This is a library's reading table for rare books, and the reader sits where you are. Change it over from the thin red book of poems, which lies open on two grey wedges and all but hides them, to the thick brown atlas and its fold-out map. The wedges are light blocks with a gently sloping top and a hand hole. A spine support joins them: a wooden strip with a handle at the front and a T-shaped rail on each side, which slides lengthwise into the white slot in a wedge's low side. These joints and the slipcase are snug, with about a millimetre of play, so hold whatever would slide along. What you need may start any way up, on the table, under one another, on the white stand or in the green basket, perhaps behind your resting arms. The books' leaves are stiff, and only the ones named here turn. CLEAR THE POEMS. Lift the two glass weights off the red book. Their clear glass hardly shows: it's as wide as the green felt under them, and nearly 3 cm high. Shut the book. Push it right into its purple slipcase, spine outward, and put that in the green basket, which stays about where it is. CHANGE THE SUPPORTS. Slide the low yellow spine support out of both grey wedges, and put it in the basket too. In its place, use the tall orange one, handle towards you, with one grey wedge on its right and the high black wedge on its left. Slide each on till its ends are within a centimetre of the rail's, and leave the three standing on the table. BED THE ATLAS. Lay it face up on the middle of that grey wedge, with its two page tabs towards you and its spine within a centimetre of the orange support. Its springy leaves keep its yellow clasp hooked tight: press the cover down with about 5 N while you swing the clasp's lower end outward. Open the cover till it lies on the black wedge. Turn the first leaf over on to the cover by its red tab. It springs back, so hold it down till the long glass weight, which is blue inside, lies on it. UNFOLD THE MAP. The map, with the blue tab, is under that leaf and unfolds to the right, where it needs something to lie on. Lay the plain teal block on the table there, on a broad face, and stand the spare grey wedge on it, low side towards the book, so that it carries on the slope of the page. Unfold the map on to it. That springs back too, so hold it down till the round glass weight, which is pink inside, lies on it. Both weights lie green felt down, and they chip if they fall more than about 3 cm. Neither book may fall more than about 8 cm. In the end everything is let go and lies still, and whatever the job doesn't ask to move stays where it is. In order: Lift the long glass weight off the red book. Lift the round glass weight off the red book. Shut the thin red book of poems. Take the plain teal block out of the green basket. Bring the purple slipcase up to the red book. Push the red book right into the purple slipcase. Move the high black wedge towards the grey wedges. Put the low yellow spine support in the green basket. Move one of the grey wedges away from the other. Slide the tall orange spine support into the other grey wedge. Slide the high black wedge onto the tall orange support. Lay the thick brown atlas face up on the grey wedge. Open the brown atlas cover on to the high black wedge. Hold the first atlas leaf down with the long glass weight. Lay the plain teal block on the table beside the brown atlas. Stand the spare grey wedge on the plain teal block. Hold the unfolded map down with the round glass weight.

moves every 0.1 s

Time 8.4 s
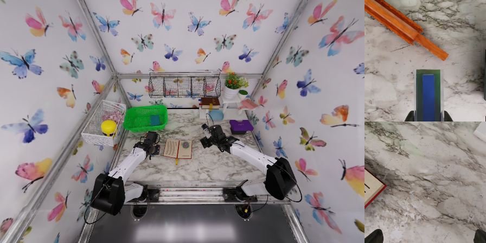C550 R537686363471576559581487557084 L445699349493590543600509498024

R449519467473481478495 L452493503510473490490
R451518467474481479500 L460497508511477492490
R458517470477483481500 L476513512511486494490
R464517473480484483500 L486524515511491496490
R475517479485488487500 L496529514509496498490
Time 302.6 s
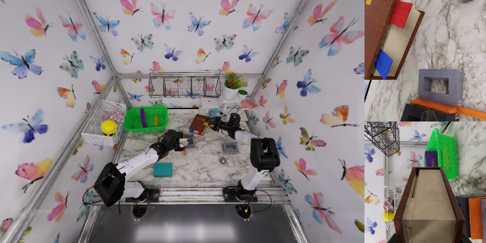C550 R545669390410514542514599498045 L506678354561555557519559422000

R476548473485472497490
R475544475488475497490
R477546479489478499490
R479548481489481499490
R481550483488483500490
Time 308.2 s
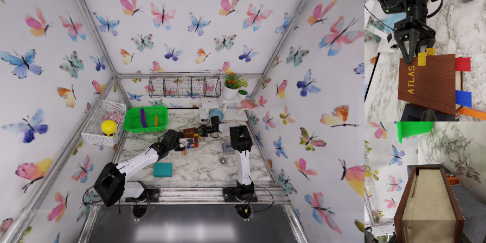C550 R525702388402518493518598503045 L506678354561555557519559422000

R499502495
R500502496
R501502497
R501501498
hold
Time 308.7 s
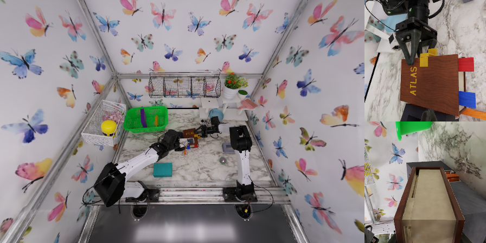C550 R525702387402518492518598502045 L506678354561555557519559422000

hold
hold
R501500501500501500535
R501500501500501500535
R501500501500501500530
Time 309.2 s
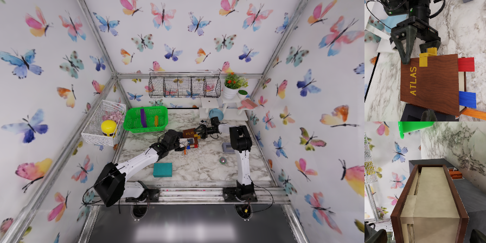C550 R525702386402515491515599501078 L506678354561555557519559422000

R501502504
R501503504501502497500
R501503504501502497500
R501503503501502497500
R501503503501501497500
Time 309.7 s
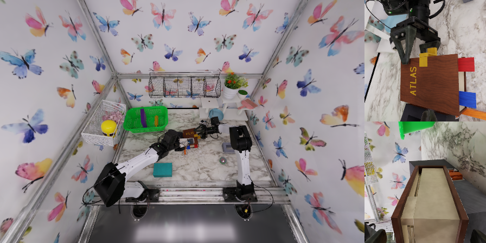C550 R525702386402515491515599501079 L506678354561555557519559422000

R501502502
R501500502
R500499502
R500498502
R500498502
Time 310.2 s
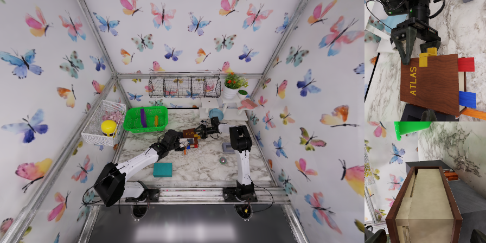C550 R525703386402518492518598501079 L506678354561555557519559422000

R500498501
hold
hold
hold
R511499498497502500500
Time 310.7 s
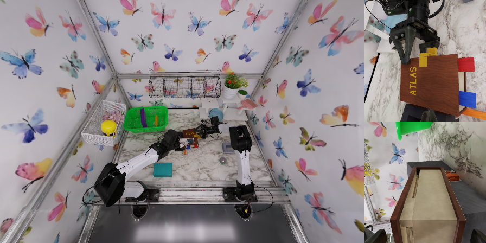C550 R525702387402518492518598502079 L506678354561555557519559422000

R522497496494503499500
R531495497497504499500
R537492499502504499500
R529490497515500498500 L501497502502499499500
R519489495526496497500 L502494504503499498500
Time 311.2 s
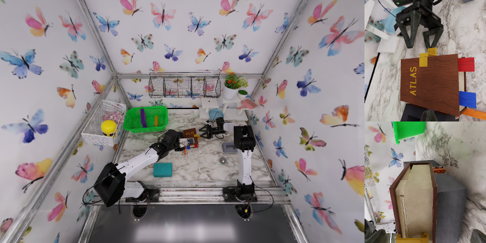C550 R536703387402520497520598503079 L506678354561555557519559422000

R512490492534493495500 L507497511504497498500
R509490490538492494500 L512501516505495497500
R509489491540491494500 L516509519503494498500
R509491490540490494500 L518511520503493498500
R510495490539489493500 L518510520502493497500
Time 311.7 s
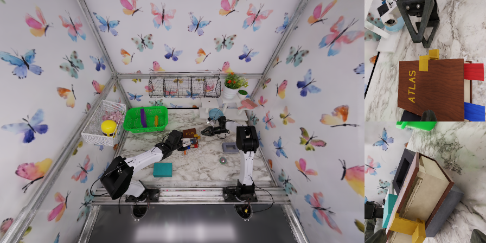C550 R539701384404527497523587544079 L510682358559555559521560423000

R511497489538489493500 L518507521503493497500
R509498488538488493500 L518506521503493496500
R508497487538488493500 L518506521503493497500
R506497488538487492500 L515510515501494498500
R506497489538486492500 L512512511500496499500
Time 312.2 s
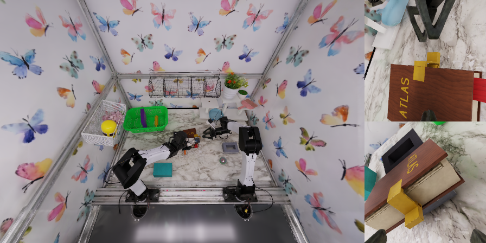C550 R541701380407537498520556581079 L516690363555556562525560424000

R504497490538485492487 L508506507500497499500
R503498489536485493487 L505500506
R502498488532486494482 L505494505502498498500
R501497490529487495489 L505492505502498498500
R500496492522490496490 L504493504
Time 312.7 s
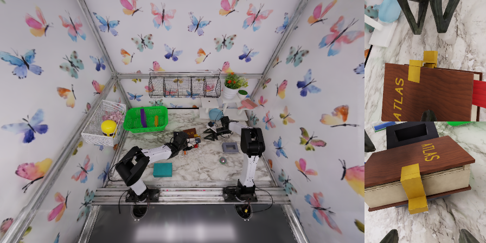C550 R543701378411545500507516598056 L517693364554557562526559424000

R498495492516492497495 L504494504
R498495493509495498500 L503497503
R497496493505497499500 L502499502
R497497493
R497497493
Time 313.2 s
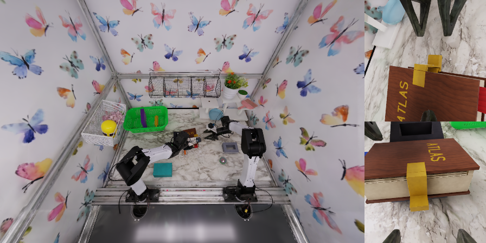C550 R544701378412548501501501600052 L518692365553555564528560425000

R497497493
R497497493
R497497494
R498498497
hold
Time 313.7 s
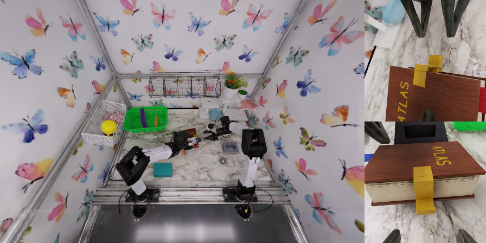C550 R543700376412548500500500600052 L518692365553555564528560425000

hold
hold
R494504502500499500500 L502504501501500499509
R487507505502498501500 L504508501502500498500
R482511504502496501500 L505513500
R482514503500496500500 L503517498
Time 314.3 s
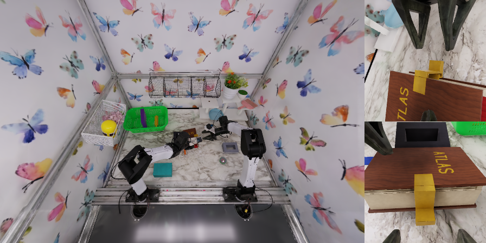C550 R539700376412547499497497600052 L520693366555553565529561426000

R488515503498498500500 L499516497
R490516504497498500495 L497514497
R492514505498499500495 L497511497499499501500
R491514504498498500500 L497511497
R491514503498498500500 L496513496
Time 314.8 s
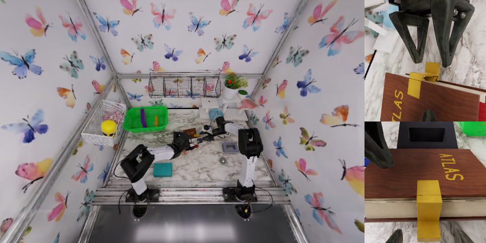C550 R535703375412547496494498600048 L521695366555552565530561427000

R492513502497498500500 L496515497498500502500
R493514502497499500495 L495517496497500503500
R493514501496499500495 L495518495497500503500
R495512501497499500500 L495516495497500503500
R497512502497499500500 L495513495497500502500
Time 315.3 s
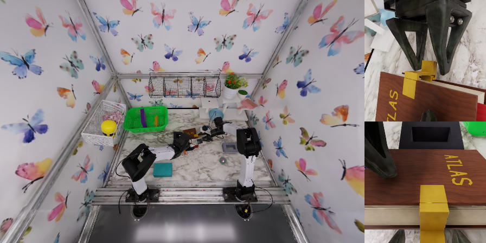C550 R533704374412547494492499600043 L521697366555553565529561426000

R499510503 L495512495498500502500
R499510503 L495511495498500502500
R499509503497500500495 L495511495498500502500
R499509503497500500495 L495511495498500502500
R499508502497500500495 L496510496498500502500
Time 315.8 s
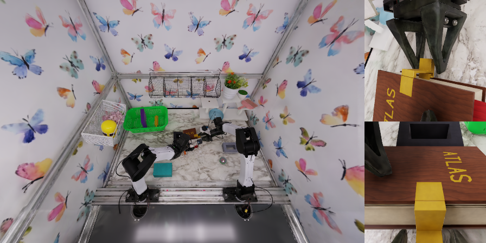C550 R533706375412547493492500600039 L521698366555553565529561426000

R500504500498500500495 L497508497
R500501499499500500495 L497508497498500502500
R500499499500500500495 L497507497498500502500
R500499500500500500495 L497507497498500502500
L497507497498500502500
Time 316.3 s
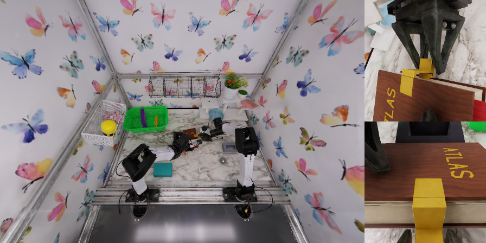C550 R533707375412547492492501600031 L521698366555552565530561426000

L497507497497500502500
L497507497497500503500
L497507497497500503500
L497507497498500503500
R500499500500500500495 L497506498498500502500
R500499500500500500495 L498505498
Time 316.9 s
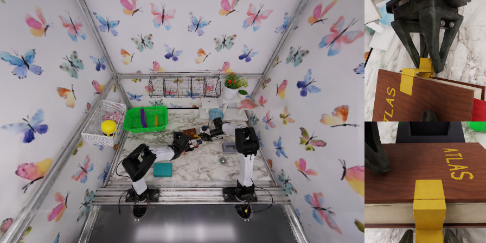C550 R533707375412548492492501600027 L521698366555553565529561426000

R500499500500500500495 L498505498
R500499500500500500495 L498504498
R500499500500500500495 L499503499
R500500500500500500495 L499503499
R500500500500500500495 L499503499
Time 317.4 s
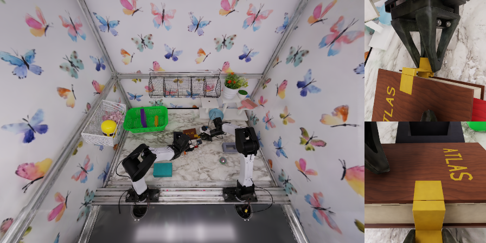C550 R533707375412548492492501600022 L520698365554553565529561426000

R500500500500500500495 L499503499
R500500500500500500509 L499503499
L499503499
L499503499
L499503499
L499502499
L499502499
L499502499
L499502499
L499502499
R503501498499500493500 L499502499
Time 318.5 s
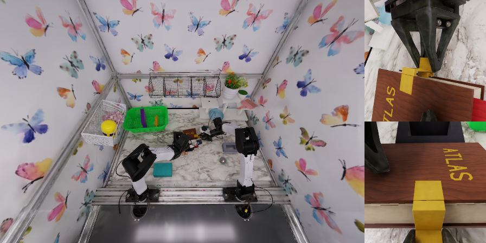C550 R533707375413548492492501600022 L520698365554553565529561426000

R507502497498501486500 L499502499
R508501497498501482500 L499502499
R509501497499501481500 L499502500
R510500497501501480500 L499502499
R510499497501500480500 L499502499
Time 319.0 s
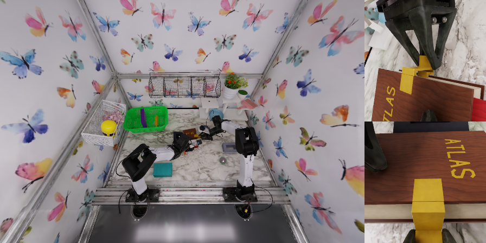C550 R534706375421561491492504600022 L520698365554553565529561426000

R511498497501501479500 L499502500
R511497497501501479500 L499502499
R511497497501501479500 L499502500
R511497497501501479500 L499502500
R510496497502501480500 L499502500
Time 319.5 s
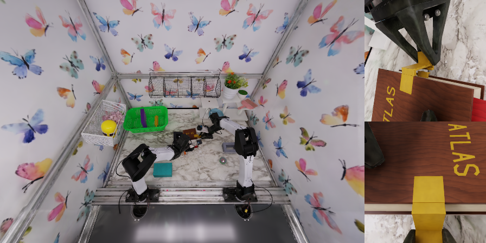C550 R535705375436576491491504600022 L520698365554553565529561426000

R510495498502501481500 L499502500
R507495499502501484500 L499502500
R503494500503501488500 L499502500
R502495500502501492500 L499502500
R502496500502501495500 L499502500
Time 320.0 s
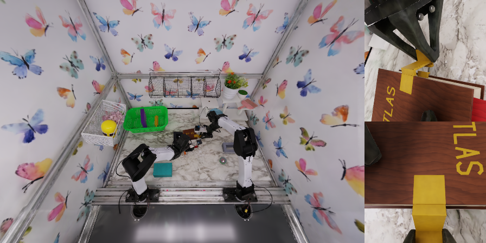C550 R536704375447585493491503600022 L520698365554553565529561426000

R502496500502501497500 L499502500
R502496500 L499502500
R502496500 L499502500
R502496500 L499502500
R501496500 L499502500
R501496500 L499502500
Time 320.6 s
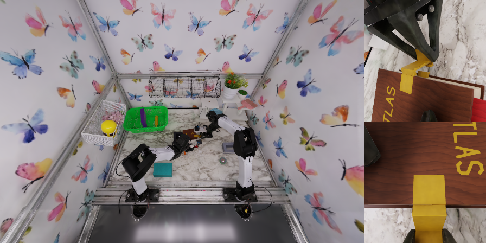C550 R536704375449586494492503600022 L520698365554553565529561426000

R501496500 L499502500
R501497500 L499502500
R501498500 L499502500
R500498500 L499502500
L499502500
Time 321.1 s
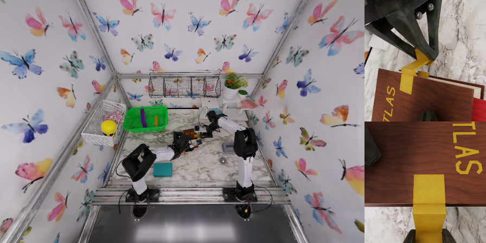C550 R536704375450586495492502600022 L520698365554553565529561426000

L499502500
L499502500
R500498499499500501500 L491501493497500503500
R501497498 L484499485494500506500
R500493497498500500500 L475491476494499507500
R499490496498500499500 L471482471495499506500
R497488497497500499500 L467470468496497502500
R498487497 L467457469499495498500
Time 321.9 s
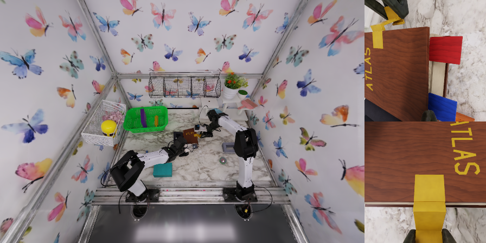C550 R536700375449586494492502600022 L508700353545568557523553418000

R495483497 L463448481501486491500
R491479496497500500500 L458444494502478485500
R485473496497500502500 L452451505500471482500
R480471496498500504500 L448459510498466481500
R477471497498500507500 L446461514497464480500
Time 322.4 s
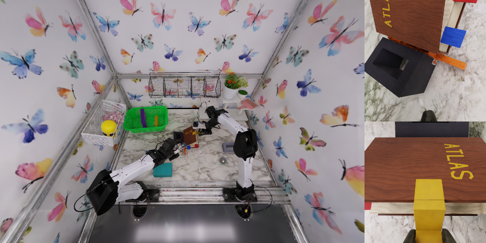C550 R532692375448585494492502600022 L489692346535572560544544422000

R474471498498501509500 L448461513497464479500
R471470500499501512500 L448461513498464479500
R468470502500500514500 L450459513499465479500
R465471503500500515500 L451456514500466479500
R461471504501500516500 L453453516501467479500
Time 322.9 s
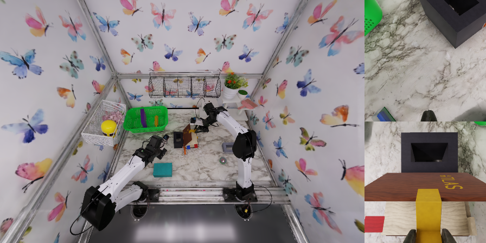C550 R522681374438578494493501600022 L461690346512581558584523451000

R458476504501499515500 L453453517503468479500
R457480504501499515500 L453455518503468481500
R455484504501499515500 L458457519506472484500
R454489505501500514500 L463458522508476486500
R453495505501500513500 L472462524511482490500
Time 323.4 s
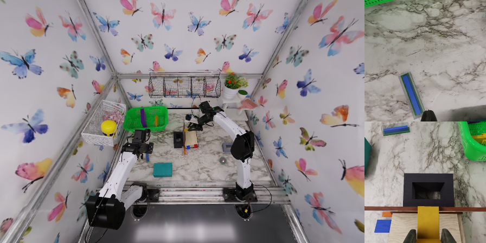C550 R511674374428569495493500600022 L442685347501587550599506487000

R452500505501500512500 L477464527513486493500
R453505506501500511500 L488465527515493496500
R453509507501499511500 L494464527517497498500
R453515507500499511500 L498464526518499499500
R453520508500499511500 L498463526518499499500
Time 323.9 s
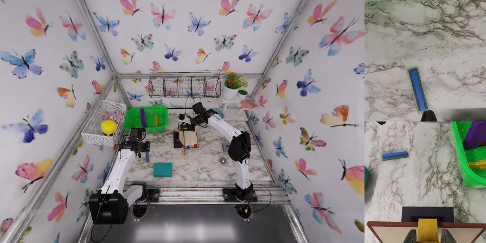C550 R495672373420560496493498600022 L437685347499589546600501499000

R454525506500499510500 L498463526518499499500
R455529506500499510500 L498463526518499499500
R459534504499499508500 L498467524517500500500
R463539503498499507500 L499475519514500500500
R470539503498500505500 L499483514510500500500
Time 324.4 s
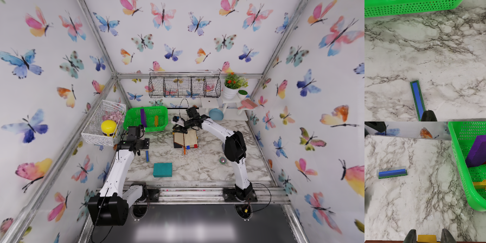C550 R482677372414550495492497600022 L436678351500583555600500500000

R477538502497500503500 L499489511507500500500
R481537503497500502500 L499494508505500501500
R484537503497500501500 L500497504
R484538502
R485538502498500500500
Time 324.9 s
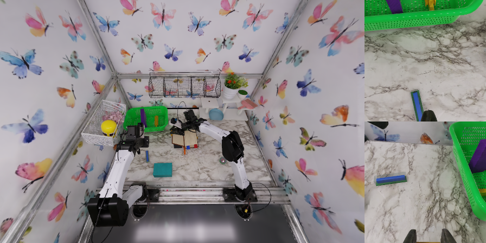C550 R478680372411546494492498600022 L436675354500580560600500500000

R487540501497500499500 L501503498
R488542500496500498500 L501503498
R491539500496500498523 L500503498
R493537500496500497523 L499503498
R494532501497500497514 L499503498
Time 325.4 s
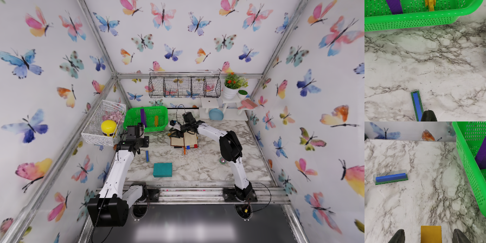C550 R476686371412546493492500600044 L436675354500579561600500500000

R493524503 L499503498
R493522503 L499503498
R493522503 L500503498
R494519503 L500503499
R495509503 L500502499
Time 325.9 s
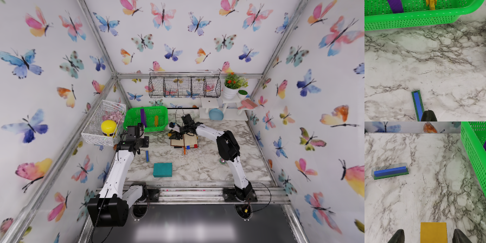C550 R475692371413548491492504600045 L436675354499580560600501500000

R497498504 L500502499
R498493504503501502500
R499494503
R500496502
R501497501
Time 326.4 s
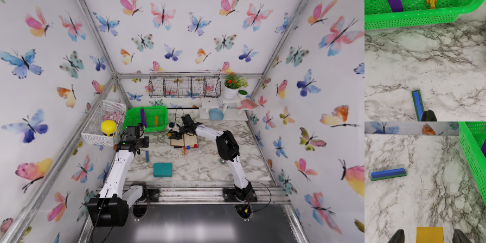C550 R474692371412547492492502600045 L436676354499580560600501500000

R501498500
R501498500
R501498500
R501498499
R501498499
R501498499
R501498499
R501498499
R501498499
R501498499
R501498499
R501498499
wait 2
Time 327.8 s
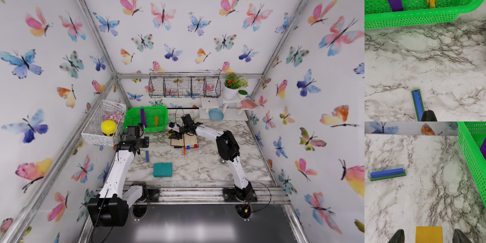C550 R474692372412547493493501600045 L436676354499580560600501500000

hold
hold
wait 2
R504492498497499498500 L497520492492495499514
R508484495495499497500 L493540484484490498514
R512470499498500498500 L491558480477485497527
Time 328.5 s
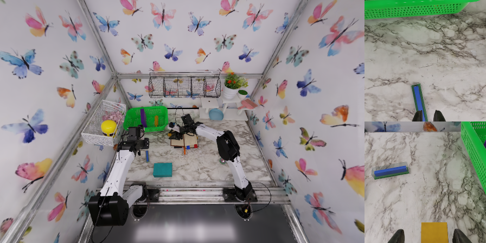C550 R475691370413549491493505600045 L435682351498585553600500504018

R515457504502501501500 L490566479474483496519
R519456507506506504500 L491558483478483496522
R524462510510511506500 L492548486482484497512
R531481505509517505492 L493533491487487498512
R532495502508522505492 L493524494490490498506
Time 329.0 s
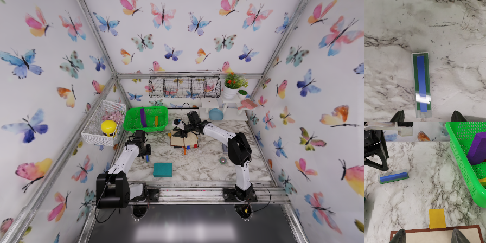C550 R485679367412547502502500600040 L433703344495596526598500520047

R536503499506527504489 L494513497495493499500
R540502500506531505493 L496507498497495500500
R547499498506535505488 L498504499498496500500
R552498497506538506491 L497503499499497500500
R558501493506541505486 L498503499
